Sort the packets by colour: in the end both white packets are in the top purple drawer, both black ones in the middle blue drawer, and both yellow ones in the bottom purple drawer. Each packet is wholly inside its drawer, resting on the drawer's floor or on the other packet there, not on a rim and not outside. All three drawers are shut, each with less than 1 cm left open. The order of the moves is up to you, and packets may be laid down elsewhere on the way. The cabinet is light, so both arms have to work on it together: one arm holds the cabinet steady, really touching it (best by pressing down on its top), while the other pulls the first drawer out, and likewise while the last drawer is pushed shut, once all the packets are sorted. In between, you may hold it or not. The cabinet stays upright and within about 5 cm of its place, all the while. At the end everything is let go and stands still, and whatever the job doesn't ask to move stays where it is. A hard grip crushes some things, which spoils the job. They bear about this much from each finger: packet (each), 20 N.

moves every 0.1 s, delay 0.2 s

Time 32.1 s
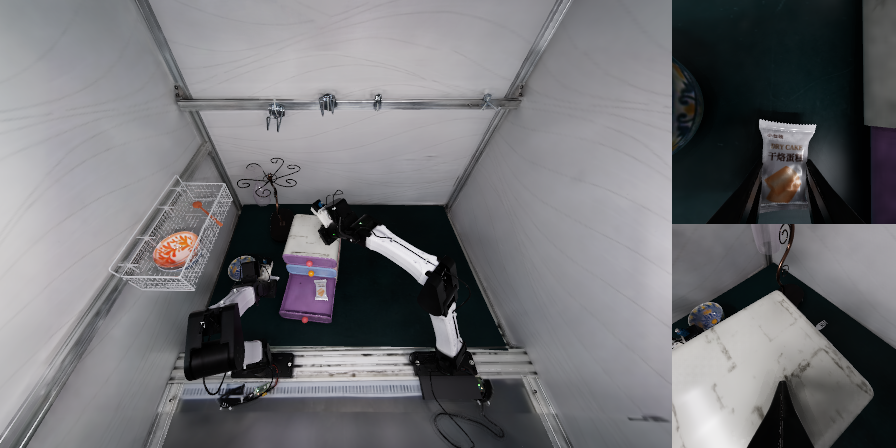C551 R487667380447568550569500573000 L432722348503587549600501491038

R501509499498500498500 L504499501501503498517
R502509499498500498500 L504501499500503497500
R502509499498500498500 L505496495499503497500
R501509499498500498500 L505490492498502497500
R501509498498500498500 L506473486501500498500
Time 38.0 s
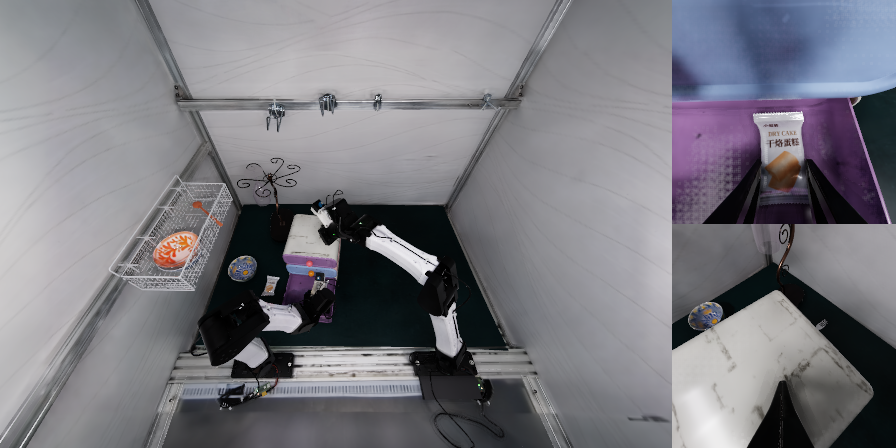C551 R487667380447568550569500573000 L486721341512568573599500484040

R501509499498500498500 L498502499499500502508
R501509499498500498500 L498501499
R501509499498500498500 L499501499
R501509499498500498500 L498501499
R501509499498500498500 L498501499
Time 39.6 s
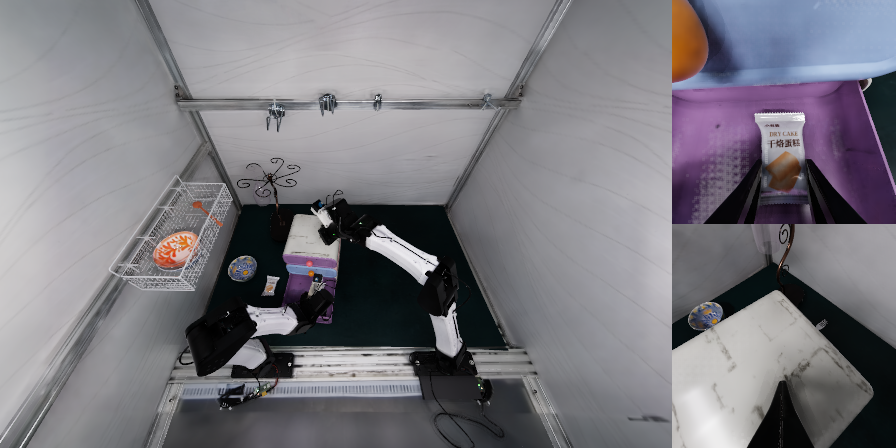C551 R487667380447568550569500573000 L481717337508571570599505484040

R501509499498500498500 L475482466484503500500
R501509499498500498500 L474479465482504500500
R501509499498500498500 L469471469481504498500
R501509499498500498500 L464468471479504497500
R501509499498500498500 L461472488485505498500
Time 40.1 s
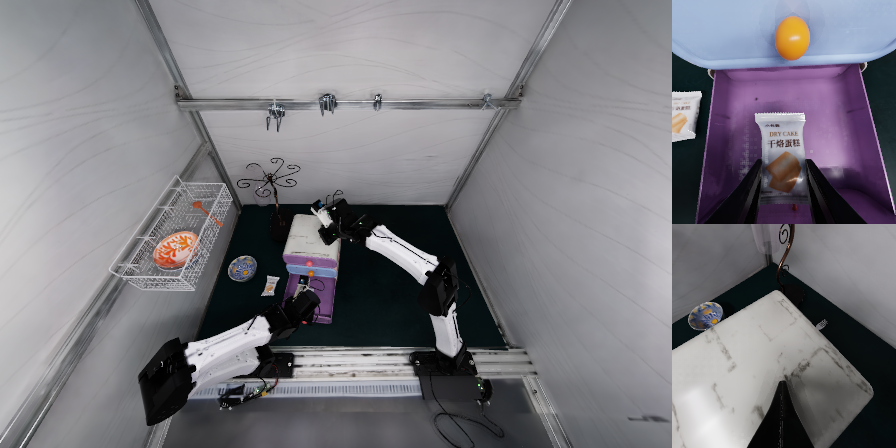C551 R487667380447568550569500573000 L469706326508580559599501484040

R501509499498500498500 L465476504491508497500
R502509499498500498500 L466487528499510499500
R501509499498500498500 L466490547507512500500
R501509499498500498500 L467494567517514501500
R501509499498500498500 L467494584527514501500
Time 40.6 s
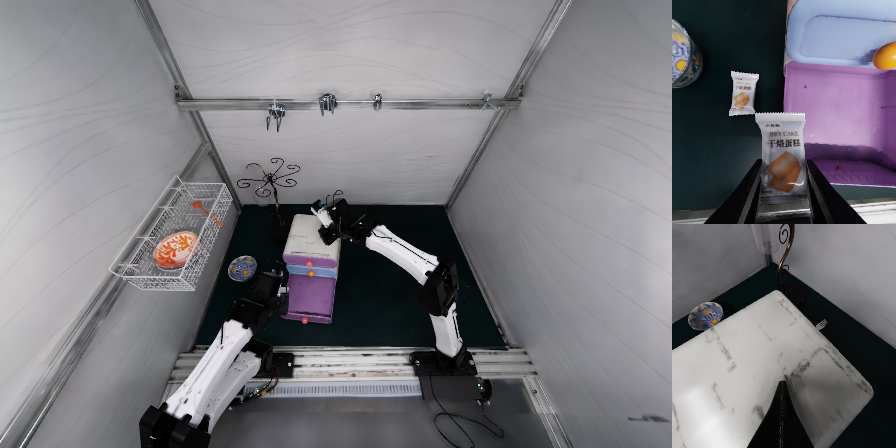C551 R487667380447568550569500573000 L446701326502589545600500495040

R501509499498500498500 L474493591534513500500
R501509499498500498500 L479494591536511500500
R501509499498500498500 L486492592536507499500
R501509499498500498500 L489486595537504499500
R501509499498500498500 L499488593532503500500
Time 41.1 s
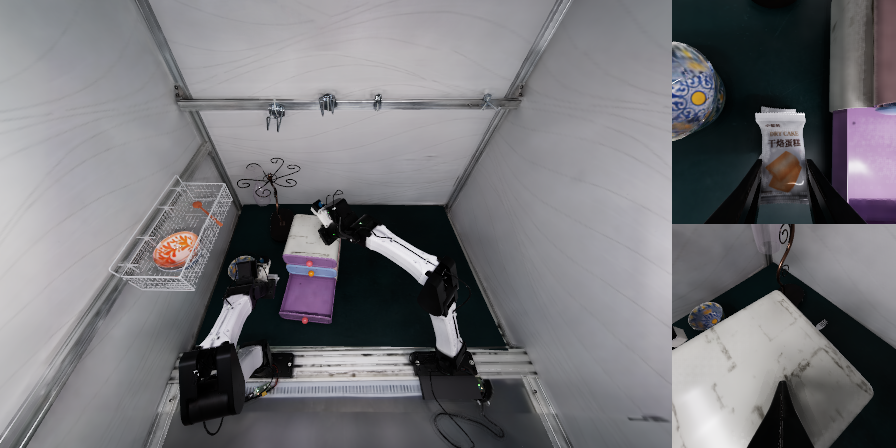C551 R487667380447568550569500573000 L433711348504583555600500493040

R501509499498500498500 L507490589528502499500
R501509499498500498500 L510491573524503499500
R501509499498500498500 L508492557522503500500
R501509499498500498500 L504494536517502499500
R501509499498500498500 L503498524512501499500
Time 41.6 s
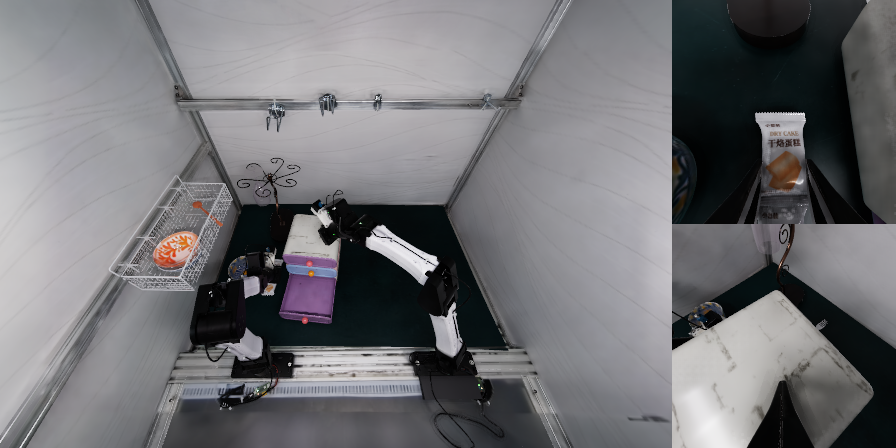C551 R487667380447568550569500573000 L435722368507576565599500489040

R501509499498500498500 L503493519511501499500
R501509499498500498500 L503493515509501499500
R501509499498500498500 L503493513508501499527
R501509499498500498500 L503493512508501498527
R501509499498500498500 L503494510506502498515
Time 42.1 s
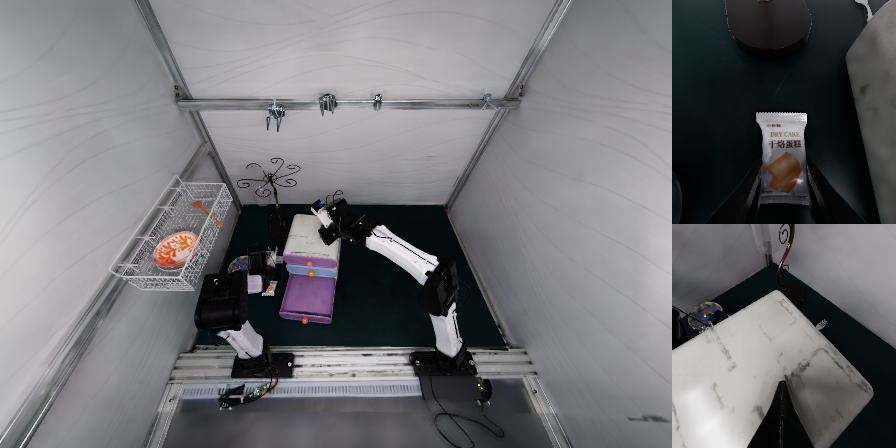C551 R487667380447568550569500573000 L434723372506573568599501490051

R501509499498500498500 L504494508505502498500
R501509499498500498500 L506488505504503497500
R501509499498500498500 L508482503504504496500
R501509499498500498500 L505461497511505495500
R501509499498500498500 L502439494520506493500
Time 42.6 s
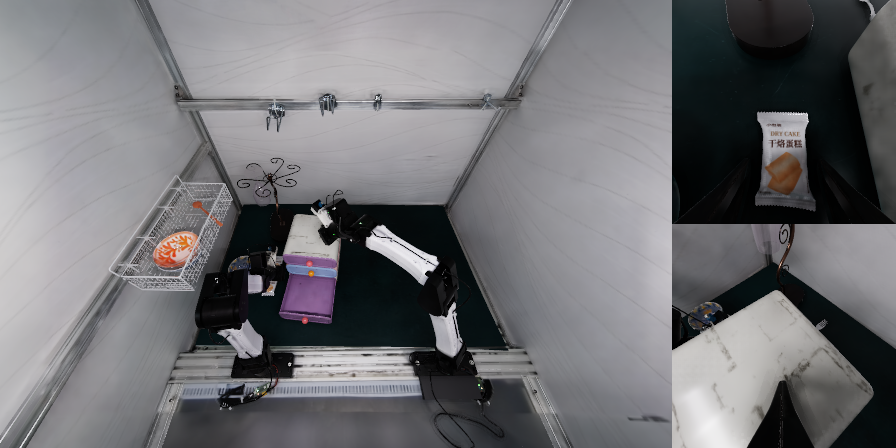C551 R487667380447568550569500573000 L435724371507574567599500490066

R501509499498500498500 L497429476530503492500
R501509499498500498500 L495430461536502491500
R501509499498500498500 L503452453529498493500
R501509499498500498500 L509464458523495495500
R501509499498500498500 L520467471516495498500
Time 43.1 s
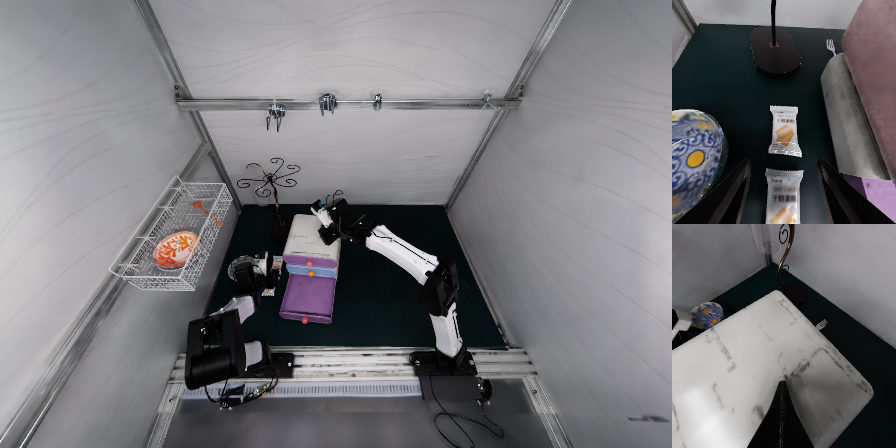C551 R487667380447568550569500573000 L432707355509555583600494494066

R501509499498500498500 L526473475510495500500
R501509499498500498500 L531477479501495502500
R501509499498500498500 L531484478493494503500
R501509499498500498500 L531485480486493504500
R501509499498500498500 L529477483484491506500
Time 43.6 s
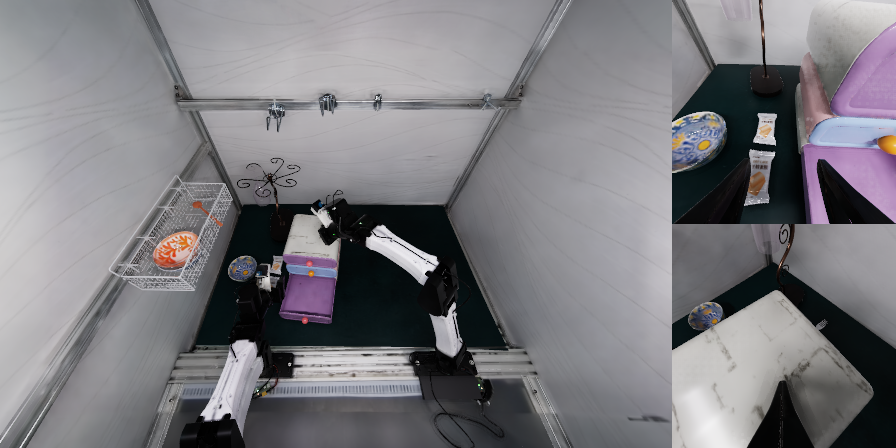C551 R487667380447568550569500573000 L447696344511542590599497490066

R501509499498500498500 L535465485484491505500
R501509499498500498500 L540461487483491503500
R501509499498500498500 L542459497490493498500
R501509499498500498500 L541460508497494494500
R501509499498500498500 L527470520505495493500
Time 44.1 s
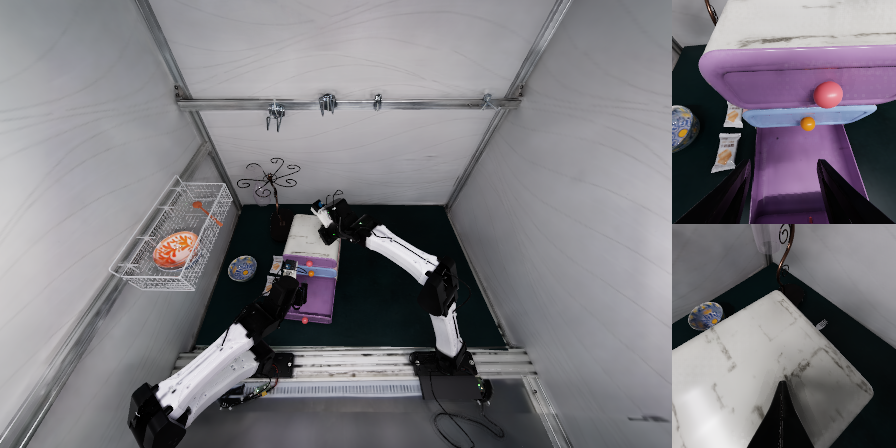C551 R487667380447568550569500573000 L470684337511564576599502483066

R501509499498500498500 L520473528511498492500
R501509499498500498500 L511476532516497492500
R501509499498500498500 L509475534520498492500
R501509499498500498500 L508479531520499493500
R501509499498500498500 L507482528520499493500
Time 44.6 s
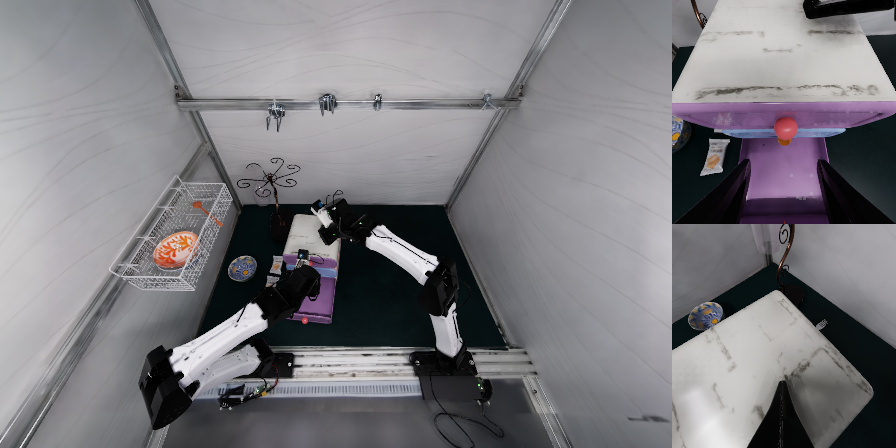C551 R487667380447568550569500573000 L476680344510561578599501487066

R502509499498500498500 L507485523517499494500
R501509499498500498500 L506488518514500495500
R501509499498500498500 L505486515511500495500
R501509499498500498500 L504484512510500495500
R501509499498500498500 L505482510509500495500
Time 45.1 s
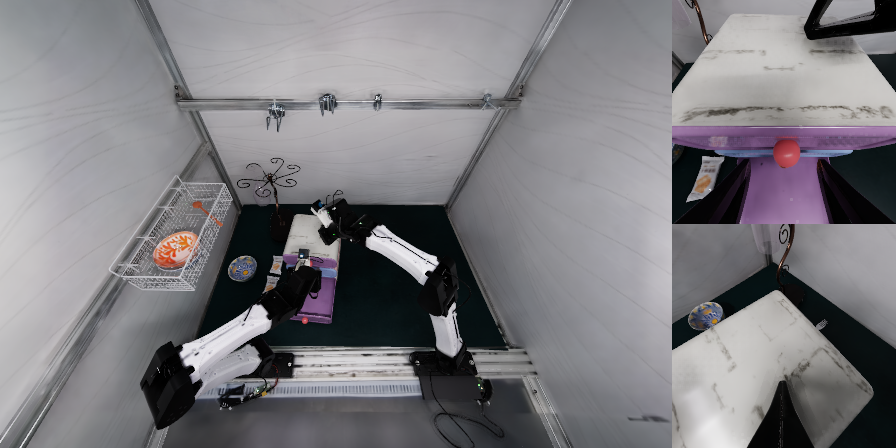C551 R487667380447568550569500573000 L476683348510553584599501488066

R501509499498500498500 L505484509508500496500
R501509499498500498500 L504485508507500496500
R501509499498500498500 L504486507506500496500
R501509499498500498500 L504487506505500497500
R501509499498500498500 L503490505504500497500
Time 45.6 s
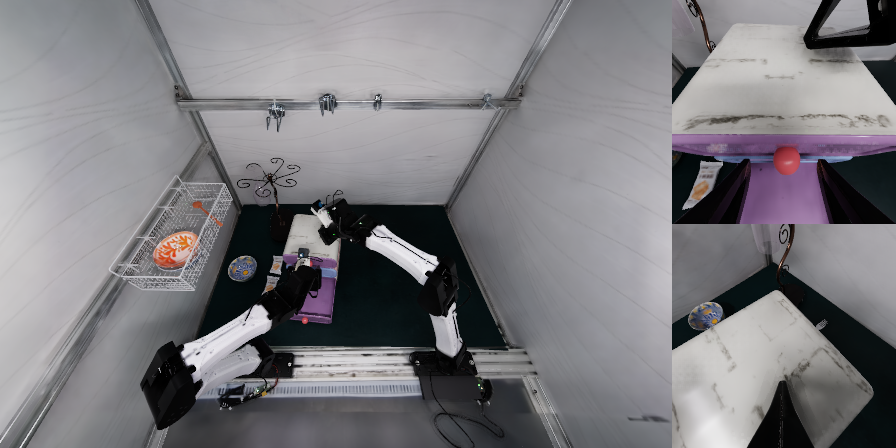C551 R487667380447568550569500573000 L477681350511550586599500488066

R501509499498500498500 L502492504503500498500
R501509499498500498500 L501495503
R501509499498500498500 L501497501
R501509499498500498500 L501498501
R501509499498500498500
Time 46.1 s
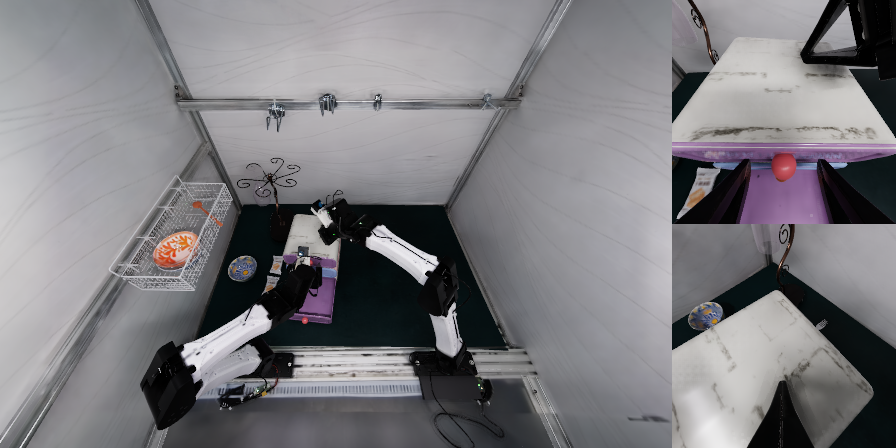C551 R487667380447568550569500573000 L477679351511546588599498488066

R501509499498500498500
R501509499498500498500
R501509499498500498500 L500500502500500500494
R501509499498500498500 L499501504500500500494
R501509499498500498500 L499501504500500500488
R501509499498500498500 L501501503500501499488
R501509499498500498500 L502500503500501499488
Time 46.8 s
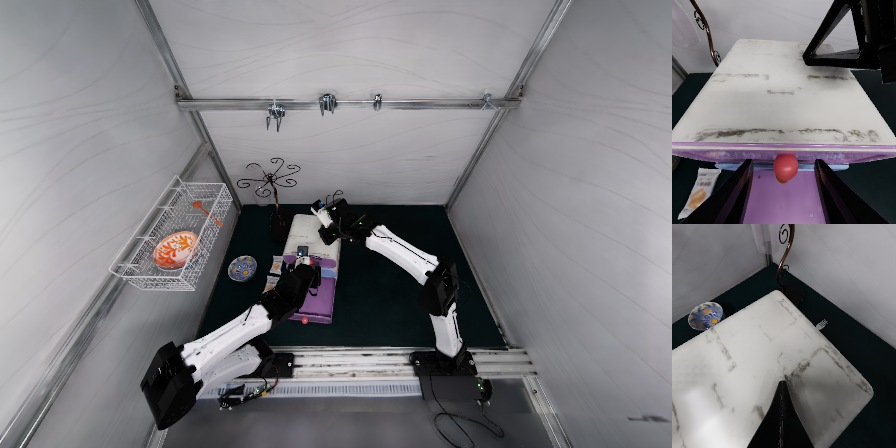C551 R487667380447568550569500573000 L477679351510546588599499489057

R501509499498500498500 L503499503501501498488
R501509499498500498500 L502501502500501499488
R501509499498500498500 L501503500499501499488
R501509499498500498500 L501505496495501499488
R501509499498500498500 L500507491492501500488
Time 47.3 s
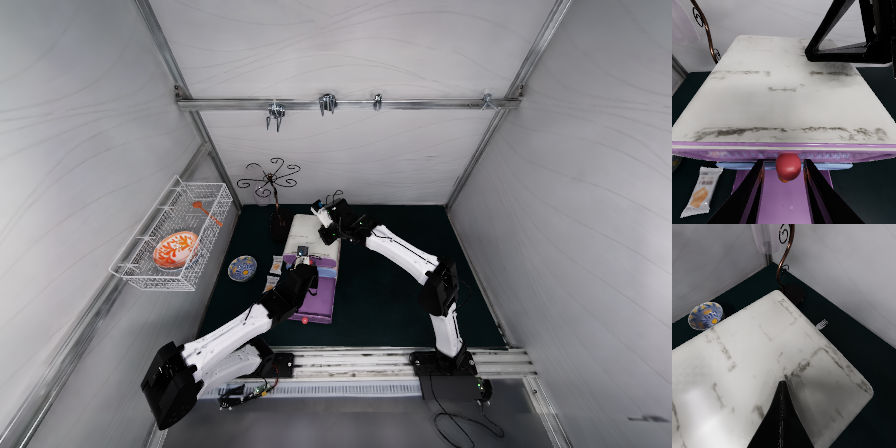C551 R487667380447569550569500573000 L476680351510548587599500489034

R501509499498500498500 L497508483486500501488
R501509499 L493509475481498502488
R501509499498500498500 L491508466479498503488
R501509499498500498500 L489508460478498503494
R501509499 L486508454477498504494
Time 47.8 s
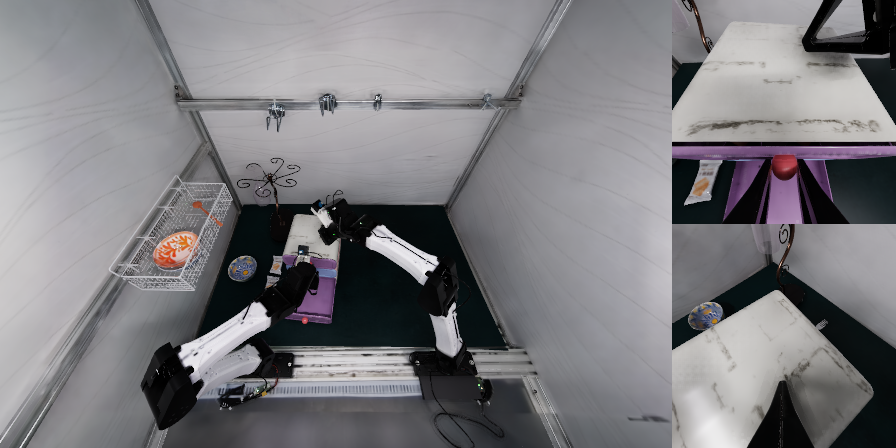C551 R487667380447569550569500573000 L477680348511558581599498488024

R501509499 L486507450476498504494
R501509499498500498500 L485507444475498504504
R501509499498500498500 L484506440474498504500
R501509499 L484505436473499504500
R501509499 L484504434471499504500
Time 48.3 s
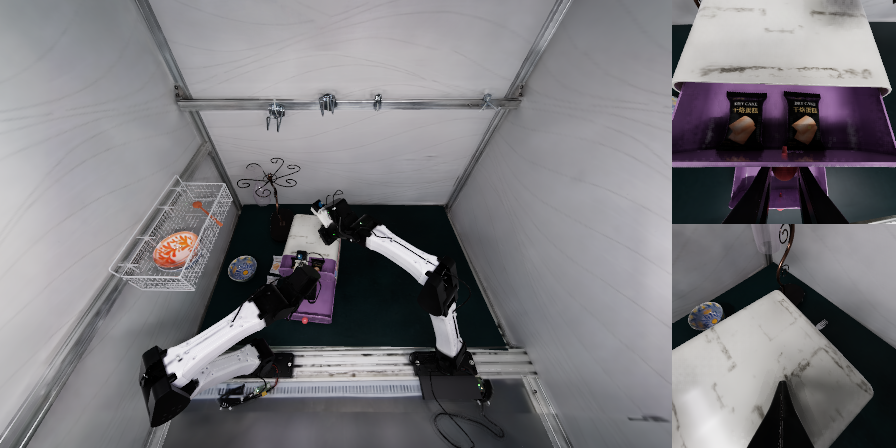C551 R487667380447569550569500573000 L475680332509575565599498488024

R501509499 L485503438472499503500
R501509499498500498500 L486501443474499503500
R501509499498500498500 L490499460481499503500
R501509499498500498500 L493497474488500502500
R501509499 L494497485493500502500
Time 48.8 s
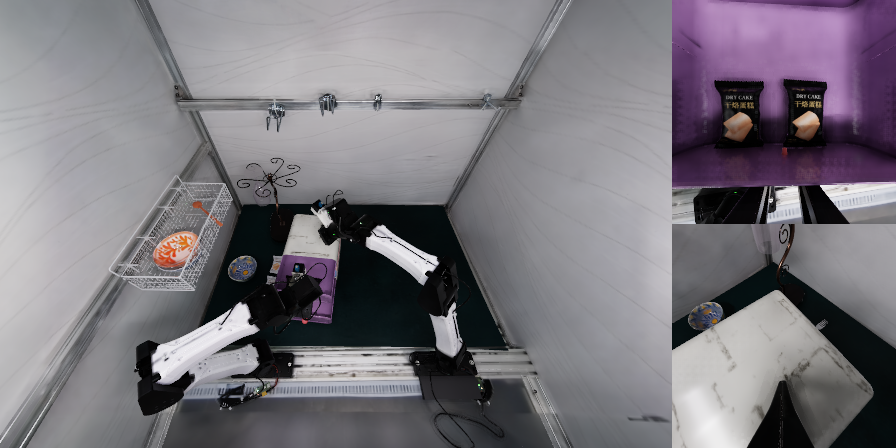C551 R487667380447569550569500573000 L473679314508590543599497488024

R501509499498500498500 L495497489495500501500
R501509499498500498500 L495497491496500501500
R501509499498500498500 L495497492497500501500
R501509499 L495497492497500501500
R501509499498500498500 L495497492497500501500
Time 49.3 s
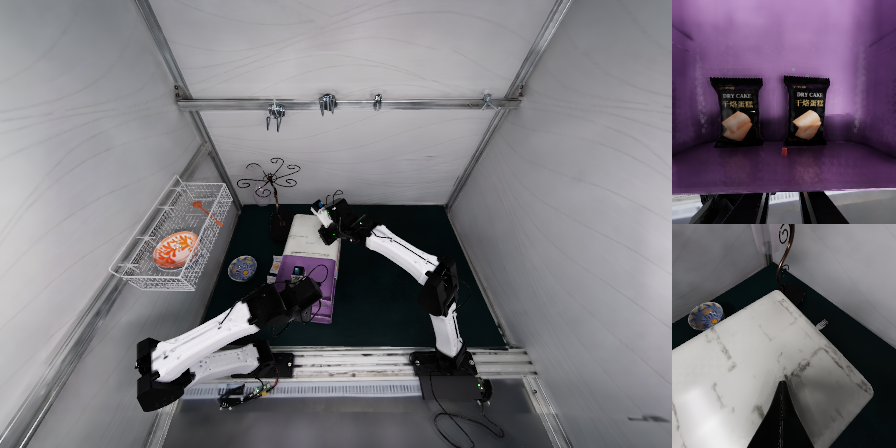C551 R487667380447569550569500573000 L473679313507592540599497488024

R501509499 L495497493
R501509499498500498500 L496497496
R501509499498500498500 L496497498
R501509499498500498500 L496498499
R501510499498500498500 L497499499
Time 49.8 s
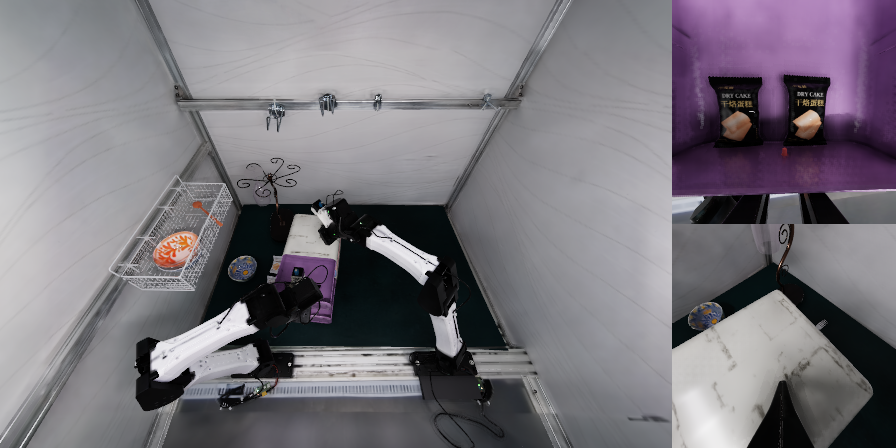C551 R487667380447568550569500572000 L473679311507593537599497488024

R501510499498500498500 L497500500
R501510499498500498500 L498500500
R501510499498500498500
R501510499498500498500 L499500500501500500521
R501510499498500498500 L499500501501499500521
R500509500 L498501501500499501514
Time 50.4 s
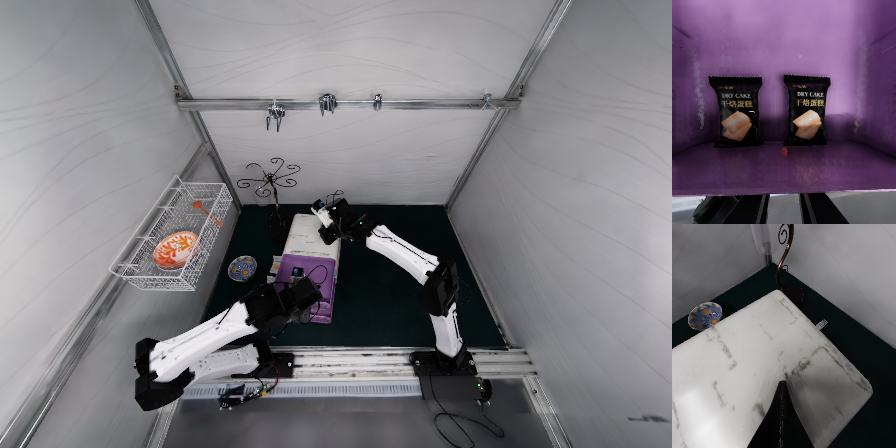C551 R487667380447569550569500573000 L472678310507593536599497488030

R500509500 L497505500499498503500
R501509500 L495500498499497504500
R501509501 L492493496500496505500
R501509500 L496476495506497499500
R500509500 L500464493510499495500
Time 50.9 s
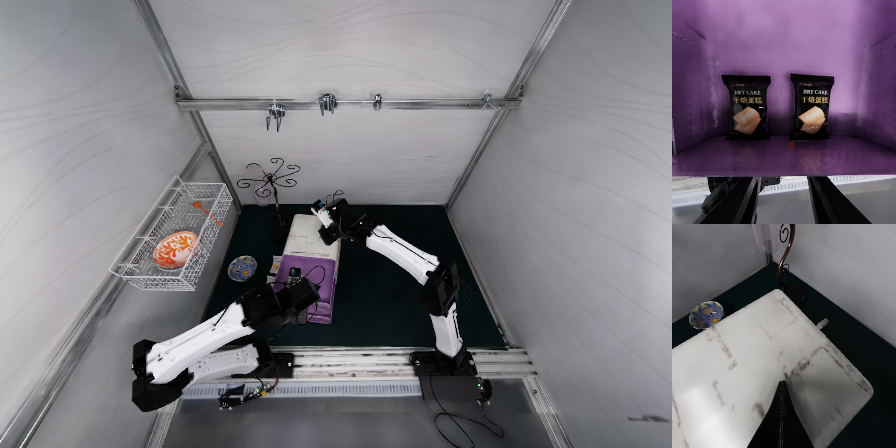C551 R487667380447569550569500573000 L470676309506593537599499489044

R500509500 L511461500511503489500
R501509500 L519463510509504486500
R501509500 L518483525501504493513
R500509500 L520497534494506498513
R500509500 L522521533479508507515
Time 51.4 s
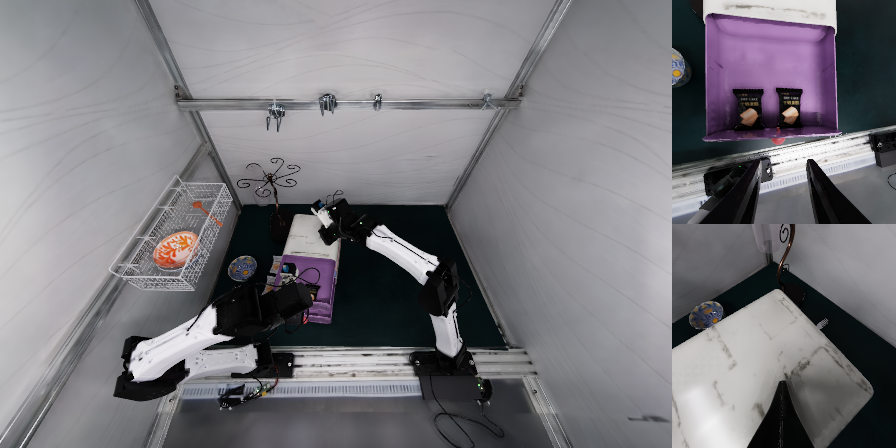C551 R487667380447569550569500573000 L472660310520586548598485486050

R501509500 L527537526466512512509
R501509501 L527543520465511512505
R501509500 L522543513468509511500
R500509500 L513532505479506506500
R500509500 L507520503489503503500
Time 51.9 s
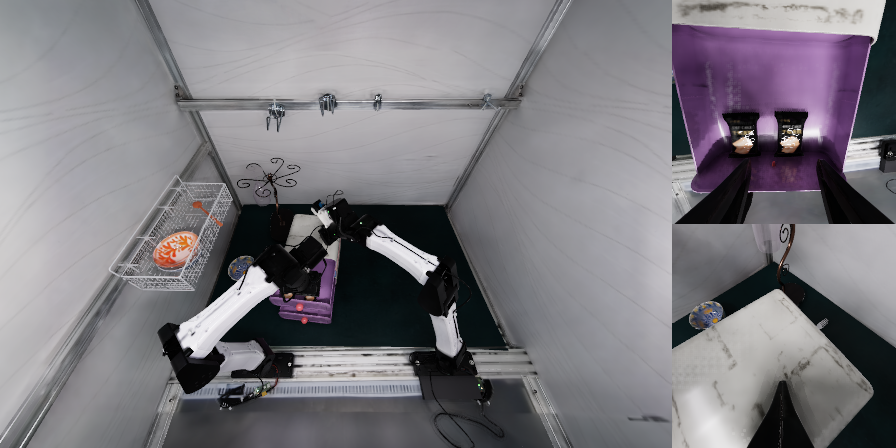C551 R487667380447569550569500573000 L479672324502599516599500488065

R501509500 L504512500494502501500
R501509500 L503509499496502500500
R500509500 L503509499496501500500
R500509500 L503508499496501500500
R500509500 L503508499496501500500
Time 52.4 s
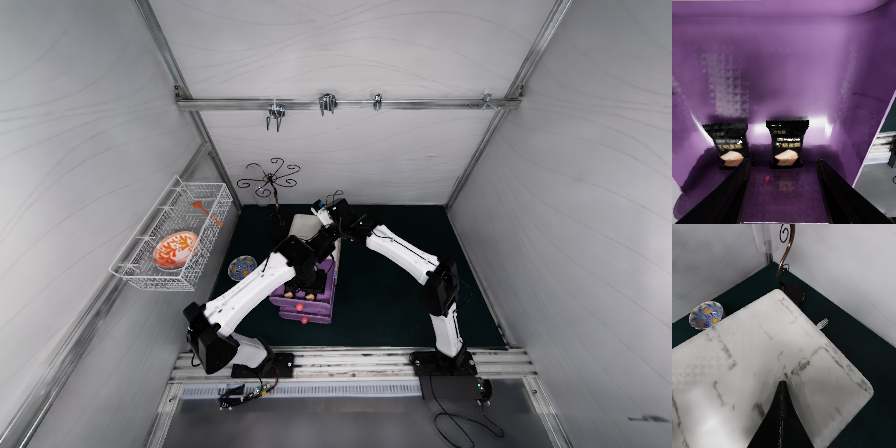C551 R487667380447569550569500573000 L479675325500600509599502486065

R501509501 L503508499496501500500
R501509501 L502507499497501500500
R501509500 L501505499
R500509500 L501504499
R500509500 L500504499
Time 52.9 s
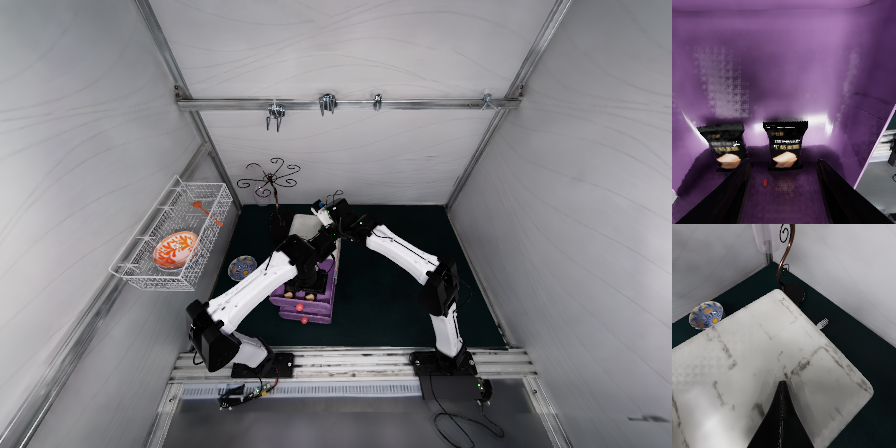C551 R487667380447569550569500573000 L480676325500600506599501485065

R500509500 L500503500
R500509500
R501509500
R501509500
R500509500
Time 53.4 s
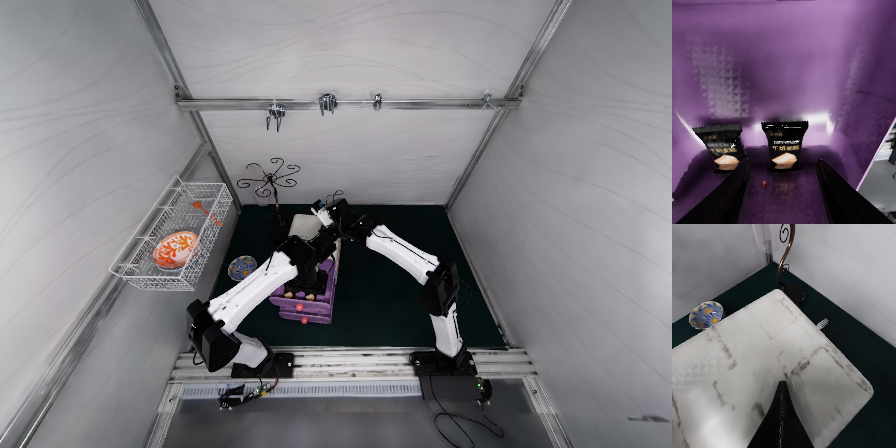C551 R487667380447569550569500573000 L480677324500600505599501485065

R500509500
R501509500 L502508503501498499500
R501509501 L505515507503496497500
R501509500 L502521503501496499495
R500509500 L499521499500496500495
R500509500 L499511499501496499495
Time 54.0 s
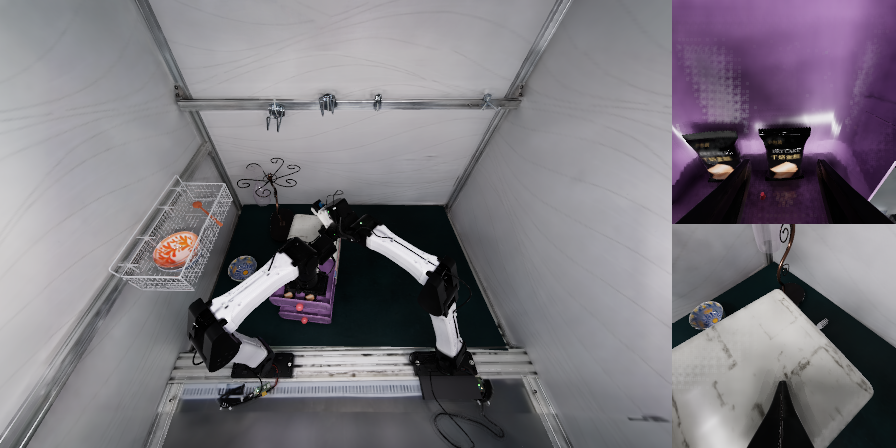C551 R487667380447569550569500573000 L480682324499600505599502486063

R501509500 L500503500502496498495
R501509501 L501498501503497498495
R500509500 L500498501502497499495
R500509500 L499498500502497500495
R500509500 L499498500501498500495
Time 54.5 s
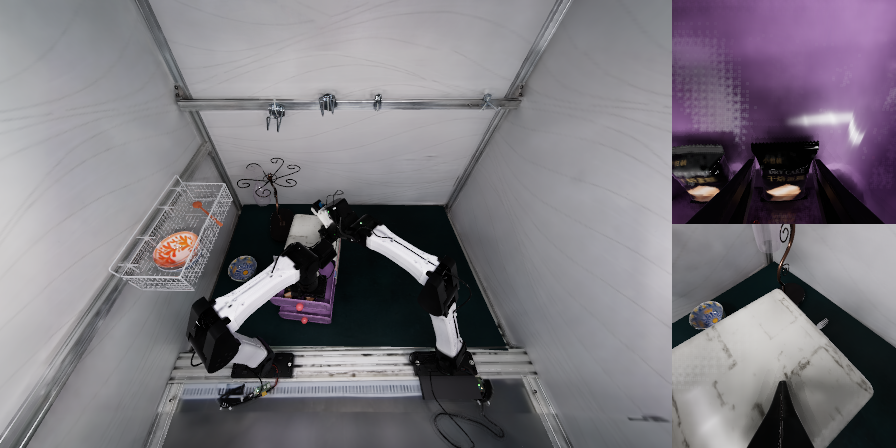C551 R487667380447569550569500573000 L480685324500600504599501487054

R501509501 L498498500501498500495
R500509501 L499498500501499500495
R500509500 L499498500501499500495
R500509500 L499498500501500500495
R500509500 L499499500500500500495
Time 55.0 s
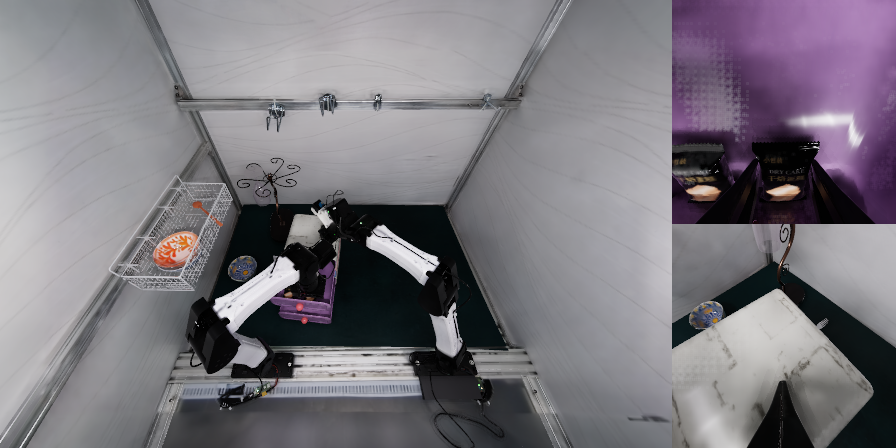C551 R487667380447569550569500573000 L480685324500600505599501489046

R501509501 L500499500500501500495
R501509501 L500500500500501500495
R501509501 L500500499500501500495
R500509500 L500500500500501500495
R500509500 L500500500500500500495
